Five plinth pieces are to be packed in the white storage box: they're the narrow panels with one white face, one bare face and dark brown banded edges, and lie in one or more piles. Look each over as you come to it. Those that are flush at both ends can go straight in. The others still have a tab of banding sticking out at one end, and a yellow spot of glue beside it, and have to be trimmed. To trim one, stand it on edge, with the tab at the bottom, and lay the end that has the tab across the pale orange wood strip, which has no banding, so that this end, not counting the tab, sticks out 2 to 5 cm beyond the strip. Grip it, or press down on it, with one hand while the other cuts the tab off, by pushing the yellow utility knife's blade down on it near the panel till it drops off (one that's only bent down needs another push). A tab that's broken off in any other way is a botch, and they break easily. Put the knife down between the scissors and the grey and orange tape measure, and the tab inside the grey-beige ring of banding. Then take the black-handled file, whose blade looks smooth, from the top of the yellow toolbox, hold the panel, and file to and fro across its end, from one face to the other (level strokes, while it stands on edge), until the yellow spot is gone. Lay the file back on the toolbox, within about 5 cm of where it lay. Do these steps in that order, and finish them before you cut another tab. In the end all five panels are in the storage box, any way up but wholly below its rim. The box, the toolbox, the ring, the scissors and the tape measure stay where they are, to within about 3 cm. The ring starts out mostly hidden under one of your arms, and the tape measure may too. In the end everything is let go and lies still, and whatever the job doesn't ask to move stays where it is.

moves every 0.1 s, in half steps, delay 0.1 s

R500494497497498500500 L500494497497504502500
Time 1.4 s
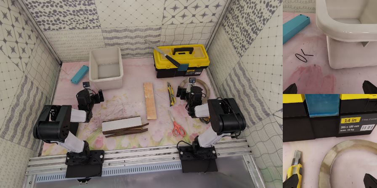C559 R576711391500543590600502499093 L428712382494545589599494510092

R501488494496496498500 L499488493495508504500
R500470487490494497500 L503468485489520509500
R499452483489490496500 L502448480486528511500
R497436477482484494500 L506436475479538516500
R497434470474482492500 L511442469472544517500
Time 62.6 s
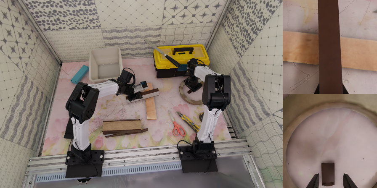C559 R591723395523597511557496418035 L504720378563577515523500403022

R448364502511466494500
R435374495509456493500
R431386493508452491500
R434380496508450491500
R437364504511448491500
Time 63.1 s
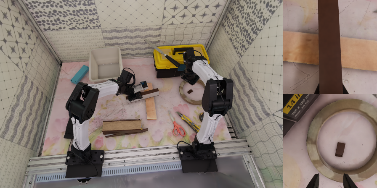C559 R578703396522595523577498436035 L504720378563577515523500403022

R440350514514446492500
R443346514514446492500
R443366514513446490500
R444388513510444490500
R442434520509444488500
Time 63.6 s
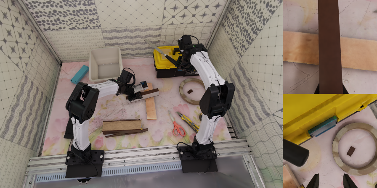C559 R566676403516590541593500464035 L504720378563577515523500403022

R439468530506444488500
R437500546507444489500
R432508566511442491500
R435496579516442495500
R434480587522440498500
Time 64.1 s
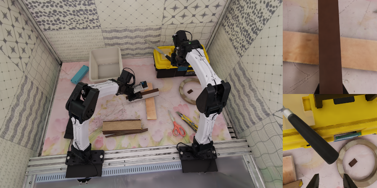C559 R557676410510588546600491496035 L504720378563577515523500403022

R437472585524440499500
R443472577524438499500
R456476554518454501500
R461484551518454501500
R464490545518456501500
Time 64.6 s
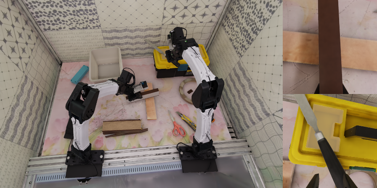C559 R550676421498584554596486526035 L504720378563577515523500403022

R469490542517460502500
R474494541517462502500
R475500537514462502500
R476502534512464503500
R478500530511470504500
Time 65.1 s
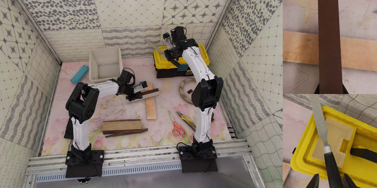C559 R547676426488580558587481545035 L504720378563577515523500403022

R478498527511468504500
R475492527512466503500
R475488527514466502500
R477484526514470505500
R478480524514472505500
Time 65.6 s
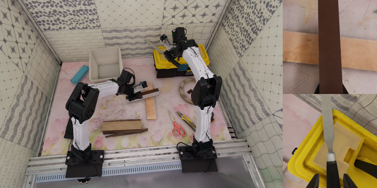C559 R545679429480580557578478558035 L504720378563577515523500403022

R483476521513480507500
R486474518512486509500
R487476515510492510500
R487478513507494509500
R488478514507494509500
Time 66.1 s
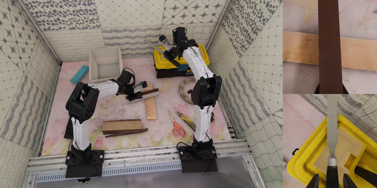C559 R544679430477579557574476563035 L504720378563577515523500403022

R487478513507494509500
R491482512506496508500
R493488508505498506500
R496494505
hold
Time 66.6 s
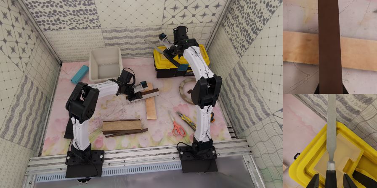C559 R543676431473576559573477564035 L504720378563577515523500403022

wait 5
R502504499
hold
hold
R502504499
R503504498
R503504498
R502504499
hold
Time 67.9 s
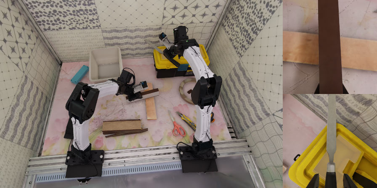C559 R543676431472576559573477564035 L504720378563577515523500403022

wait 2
R504502502
R508506504503502500500
R511510507504502502500
R509506505
R506490505508502504500
R502482506509500505500
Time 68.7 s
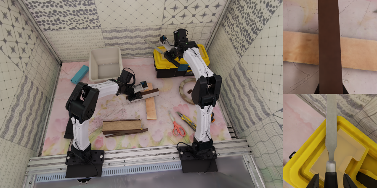C559 R544682432473577558574478563035 L504720378563577515523500403022

R500486503508500504500
R500480500509500505500
R498480501511500504500
R500500500500500500500
R500500500500500500500
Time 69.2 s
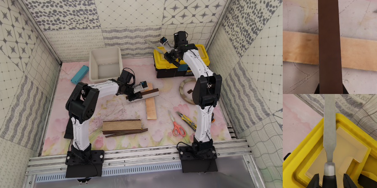C559 R545684433473576560574477563035 L504720378563577515523500403022

hold
hold
R500500500500500500465
R500500500500500500465
R500498500500500500483
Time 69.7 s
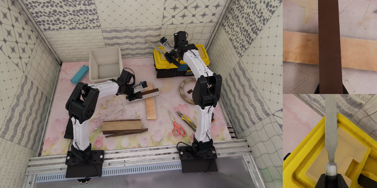C559 R545684433474576560575477563018 L504720378563577515523500403022

R499500498500500500483
R499500498500500500483
R499494498
R499488498
R500474497502500503490
R499460496505500504490
R501444489509500505490
R504430479513500507490
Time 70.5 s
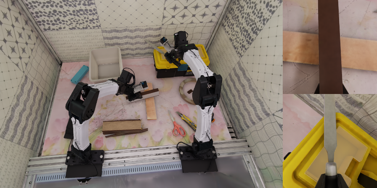C559 R545684433474576559575477563018 L504720378563577515523500403022

R516418459519498511490
R526408442524498514490
R536408436528498516490
R542412440532496515490
R536424452531496514490
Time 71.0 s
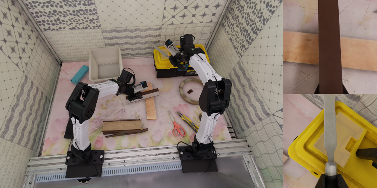C559 R552679420472574561577479560018 L504720378563577515523500403022

R536440452529494511490
R536450452527492509490
R540458444526490508490
R526454462525490506490
R525452460525490506490
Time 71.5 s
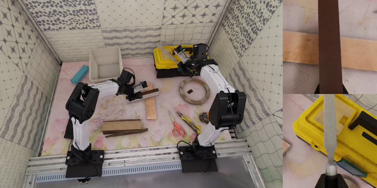C559 R564679408470569566579479558018 L504720378563577515523500403022

R524456456526490508490
R532468437522490508490
R526464455521490507490
R510470454520490510490
R497482447517488515490
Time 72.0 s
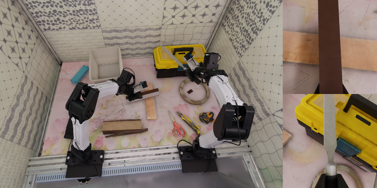C559 R571679398467565569580480557018 L504720378563577515523500403022

R495498428515490519490
R486502427511492524490
R474504431512492529490
R465506436509492534490
R471496457509494528490
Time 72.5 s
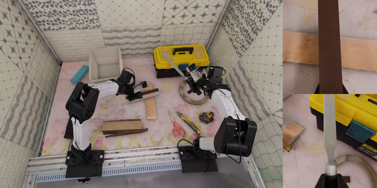C559 R570687382459562567581492558018 L504720378563577515523500403022

R470496458508494529490
R467498455506494531490
R466510443501496534490
R460516440497496538490
R458518439495498542490
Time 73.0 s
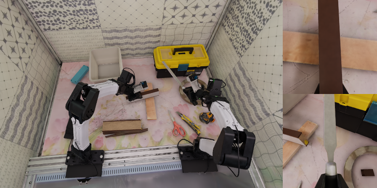C559 R566695371449558564582509556018 L504720378563577515523500403022

R463508455497498535490
R460506458492500539490
R456504463489500541490
R451510460482502545490
R449510461477504546490
